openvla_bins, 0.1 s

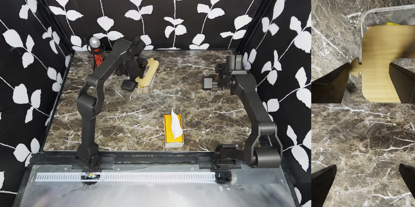R 301 -97 829, 1 -10 99, 100 -1 -1, 86. L -87 -108 874, 16 47 87, 38 -84 38, 48. Camera 859, -1 -49 -87

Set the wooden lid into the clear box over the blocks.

128 128 128 128 128 128 255 127 128 129 128 127 126 11
